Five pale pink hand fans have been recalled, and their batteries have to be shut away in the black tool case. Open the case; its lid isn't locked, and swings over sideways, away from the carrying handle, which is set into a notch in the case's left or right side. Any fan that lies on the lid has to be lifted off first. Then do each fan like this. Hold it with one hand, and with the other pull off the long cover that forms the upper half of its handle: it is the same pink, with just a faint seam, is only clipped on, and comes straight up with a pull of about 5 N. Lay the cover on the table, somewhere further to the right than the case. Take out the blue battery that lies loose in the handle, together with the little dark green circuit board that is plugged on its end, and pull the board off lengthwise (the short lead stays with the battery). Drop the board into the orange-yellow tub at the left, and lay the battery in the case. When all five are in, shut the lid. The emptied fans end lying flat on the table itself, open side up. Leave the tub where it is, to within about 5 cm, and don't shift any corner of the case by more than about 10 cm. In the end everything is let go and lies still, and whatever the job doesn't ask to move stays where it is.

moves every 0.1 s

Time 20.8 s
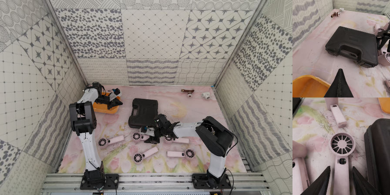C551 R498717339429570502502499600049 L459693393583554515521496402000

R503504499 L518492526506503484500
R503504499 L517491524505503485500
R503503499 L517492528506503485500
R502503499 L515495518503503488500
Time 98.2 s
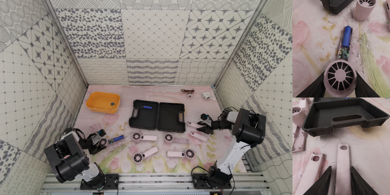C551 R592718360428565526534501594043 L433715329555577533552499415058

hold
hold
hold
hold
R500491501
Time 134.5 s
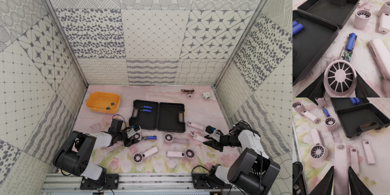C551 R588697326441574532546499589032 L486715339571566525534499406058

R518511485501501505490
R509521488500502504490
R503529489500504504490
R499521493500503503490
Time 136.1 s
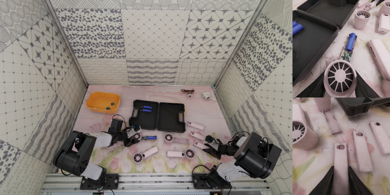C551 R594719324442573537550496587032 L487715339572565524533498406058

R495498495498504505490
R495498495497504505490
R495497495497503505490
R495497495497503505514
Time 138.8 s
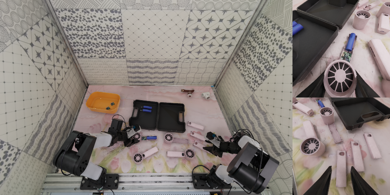C551 R589706324441572536548496587043 L487715339572565524533498406058

R461476505496494504500
R462481508496496503500
R462485511497497502500
R461490514498497501500
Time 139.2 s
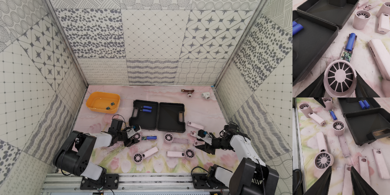C551 R574700324436572527538499593043 L487715339572565524533498406058

R462495517499498501500
R463498519500499501500
R464501520500499500500
R464502522501499499500
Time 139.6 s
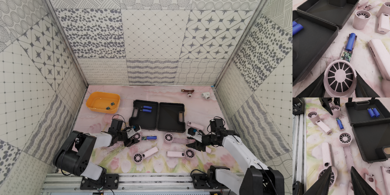C551 R560699325432571519529502596043 L487715339572565524533498406058

R463502524502499498500
R462502525503499498500
R462500527504499498500
R460496530506499499500
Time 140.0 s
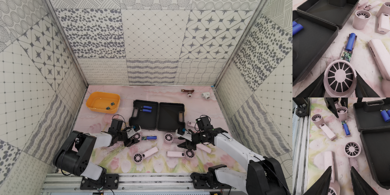C551 R547701326431572509521508598043 L487715339572565524533498406058

R458493533508499499500
R456493533509498500500
R456493532508498500500
R455493531508498501500
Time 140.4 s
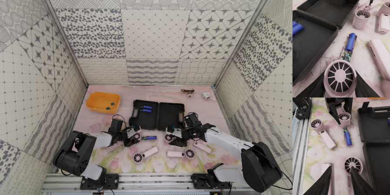C551 R534702329432573504514508599043 L487715339572565524533498406058

R453493530508497501500
R452493529508496502500
R452494528508496502500
R455497527508496502500
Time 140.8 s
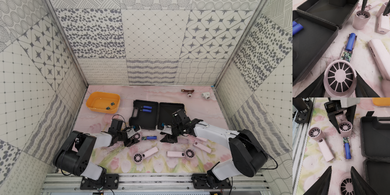C551 R521701333432573499506507600043 L487715339572565524533498406058

R457501524508496502500
R463509522507498502500
R469516520507500502500
R476519518507501502500
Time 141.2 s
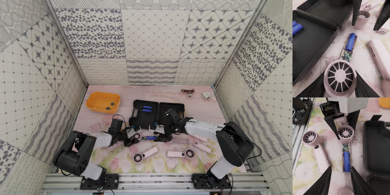C551 R512706335432573495502508600043 L487715339572565524533498406058

R481518518508502502500
R485511517508502503500
R487511515508502503500
R489513512507502502500
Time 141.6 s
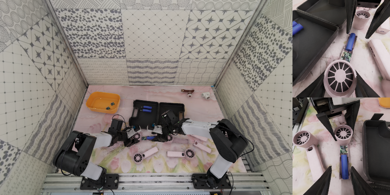C551 R510710337431573497502505600043 L487715339572565524533498406058

R491515510506501501500
R491514509506501501500
R492512510506501501500
R492512510506501501500
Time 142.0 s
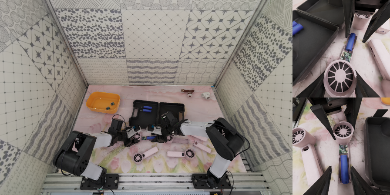C551 R509713337431573498502505600043 L487715339572565524533498406058

R492509509505501501500
R492510508505501501500
R492510508505501501500
R493509508505501501500
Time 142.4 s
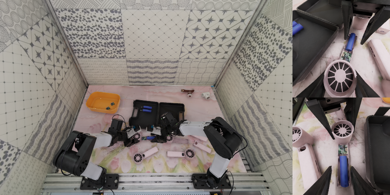C551 R509715338431572498502505600043 L487715339572565524533498406058

R494507507505501501500
R494505507505501501500
R494504508505501501500
R494504508505502501500
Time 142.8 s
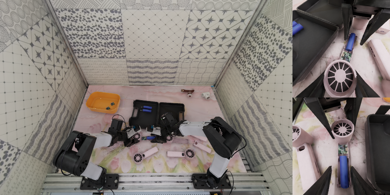C551 R508716338431572498502504600043 L487715339572565524533498406058

R494504507505501501500
R495503506504501501500
R496501506503501501500
R498499505
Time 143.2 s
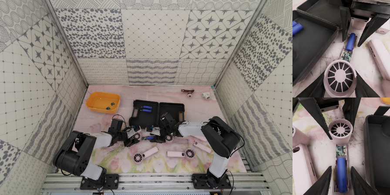C551 R507717339431572501503501600043 L487715339572565524533498406058

R499499502
hold
hold
hold
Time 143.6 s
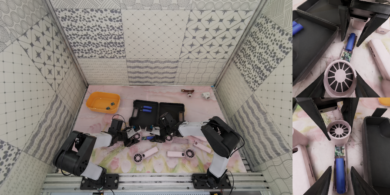C551 R507717340430572502503500600043 L487715339572565524533498406058

hold
R500501499
R500502499
R500502499
R500502499
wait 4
R500500500500500500464
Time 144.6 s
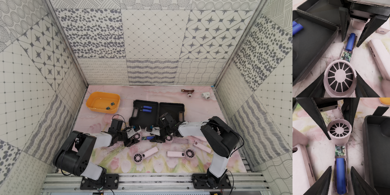C551 R507717340430572502503501600034 L487715339572565524533498406058

R500500500500500500464
R500500500500500500482
R500500500500500500489
R500500500500500500489
R500500500500500500489
R500496500
R500492500
R500483500
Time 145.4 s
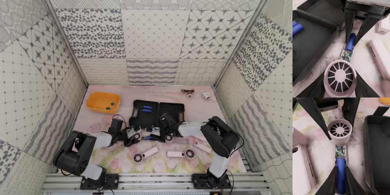C551 R507717339430572501503501600019 L487715339572565524533498406058

R500474500
R501463500
R500453502
R501446504503500502490 L497502502
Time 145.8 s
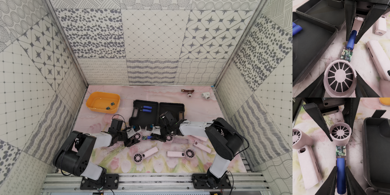C551 R508711339432573500503503600019 L487714338573565523532497405058

R503445504503500502490 L497502502
R497459505502499505490 L499501502501499501521
R490471506501498507490 L500499502501500500521
R482479508500497510490 L496487501501500500516
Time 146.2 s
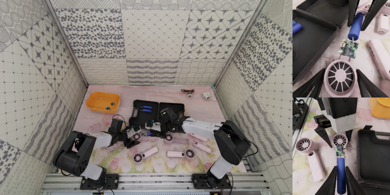C551 R507702339430571501503501600019 L487715339572566523533497406077

R476480510500496513490 L493475499
R473480513500496514490 L490462497
R472478514501496515490 L488459494
R476477512502496514490 L489471489496502501500
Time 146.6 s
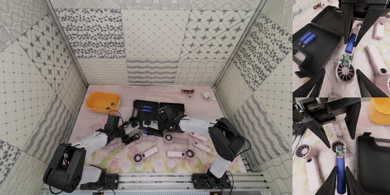C551 R501701342424565498500503600019 L484701341572563529535504406077

R474476512502496515490 L485481490494507500500
R472476512502496516490 L479486495493512498500
R471476513502496516490 L476484500494515497500
R472476512502495515490 L481484498495517495500
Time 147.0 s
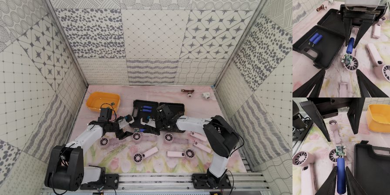C551 R495700345418557496498504600019 L476694346572564526530504405077

R475475510502495514490 L488487491495518495500
R480476507503496512490 L495493486495515495500
R483478505503497510490 L497494486495513494473
R485480504502497509490 L497493488495511494473
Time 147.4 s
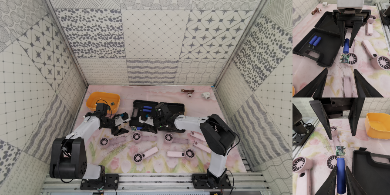C551 R491698346414551495496503600019 L472691346575564516519503402058

R485482505502497509490 L496492493496509494485
R486483506502497508490 L497492494496507494500
R487482506502497508490 L499493492496507494500
R487481506503497508490 L499494492495506495500
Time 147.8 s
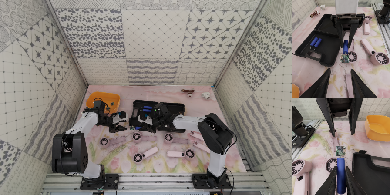C551 R488697347413548494495504600019 L469689347577563513513504401051

R488481505503497508490 L498494494495506495500
R488482504503497507490 L498494495495505494500
R489483504503497506490 L500496494495504494500
R491484504503498506490 L502497492495503494500
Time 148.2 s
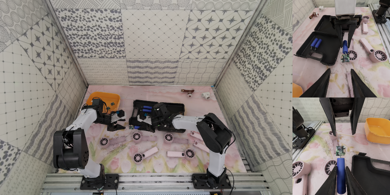C551 R487697348411546493494503600019 L468687348578562510509504401051

R493484503502498505490 L504498491495502495500
R494485503502498505490 L504498493495501495500
R494486502502498504490 L504498494495501495500
R494487502502498504490 L504498494495501495500
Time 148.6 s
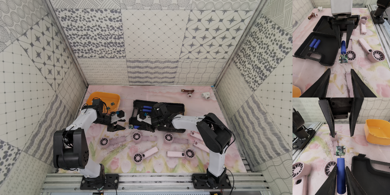C551 R486695348411545493494503600019 L468687347579561508508502400051

R495488503502498504490 L503498495496500496500
R496492502502499503490 L502499497497500497500
R498496501 L501499499
hold
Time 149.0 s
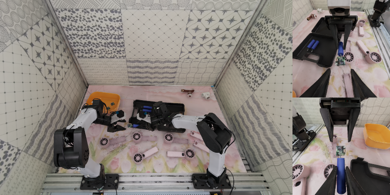C551 R485693349410542493492501600019 L469687346580559506508499400051

hold
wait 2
L506503502
L511506502
L513508503
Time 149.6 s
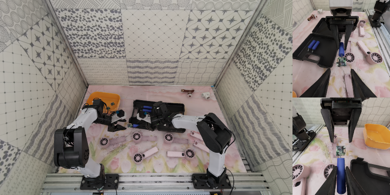C551 R485693349409542493492501600019 L470687347581559506508500400051

L512508501
L511508500
L510508500
L511509499
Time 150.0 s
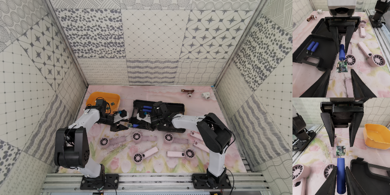C551 R485693349409542493492501600019 L473688347581559506508500400051

L511508499
L511508499
L509507499
L505506499
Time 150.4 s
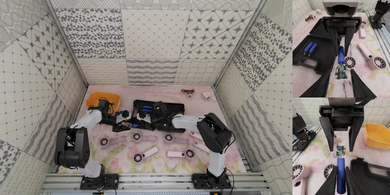C551 R485693349409542493492501600019 L475689347581558505508499400051

L503505499
L502505499
L502505498
L502505497499499502461
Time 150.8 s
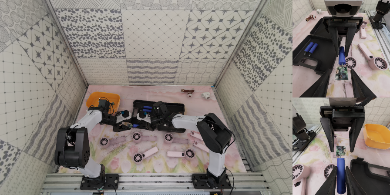C551 R485693349409542493492501600019 L476690347581558506508498400042

L501504497500499502461
L500502499501499502480
L499501500501500502486
L499501500501500501486
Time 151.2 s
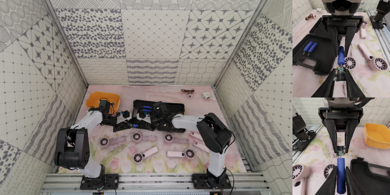C551 R485693349410542493492501600018 L476690347581558506509498400027

L499500500500501501486
L500501500
L500500500
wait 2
R502502500499500499490 L498499501
R505505500498501497490 L496498500
R506507499498501496490 L492497500
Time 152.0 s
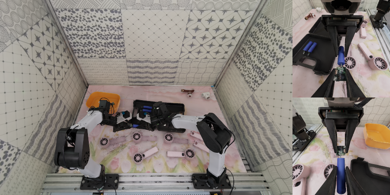C551 R485693348410542493492501600018 L476690347580559506508498400027

R508509500497502495490 L489496500
R510510500497502495490 L486494499
R513512501496503495490 L482492500
R515513502496503494490 L476490501
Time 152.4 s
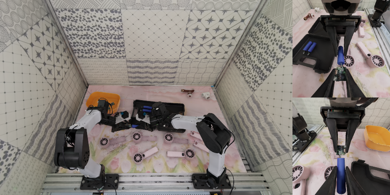C551 R483692348409541492491499600018 L474689346580560505507499400027

R519516502495503493490 L471490501
R521516509494504492490 L470492512500496499490
R518508515497504492490 L475496521499496498490
R515502523499504492490 L478499528498495498490
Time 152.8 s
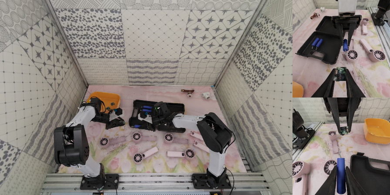C551 R488696350412546494495504600018 L465686351579561509511501401027

R513498529500504492490 L477501533498493497490
R513499532500504491490 L476500533498493497490
R515505530499504490490 L476499534499492497490
R516508528498504489490 L476499534499492497490
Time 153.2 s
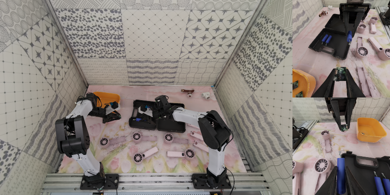C551 R490692360414551499500502600018 L457687363578561515517502402027

R517508527498504489490 L477499534498492497490
R517506528498504489490 L476500535497491496490
R517505528498504489490 L476500535497491496490
R517506527497504490490 L475501534496490496490
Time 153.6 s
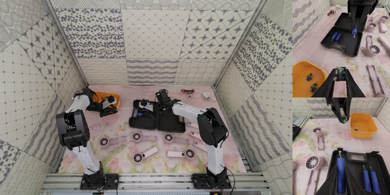C551 R492692370418557503504501600018 L450686374577561521523504403027

R517507526497504489490 L475500534496490495490
R518511526497504489490 L475501534496490495490
R518514526497504489490 L475501534496490495490
R518520523497504489490 L476502534496490495490
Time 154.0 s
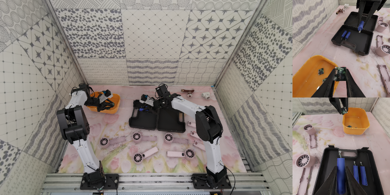C551 R495692380422563507509500600018 L443686386575561527531505405026

R517526520497505489490 L475502534496490495490
R515532514497505489490 L475503534496490495490
R513534510498504490490 L474506533495490494490
R510535506498503492490 L475512531495490494490
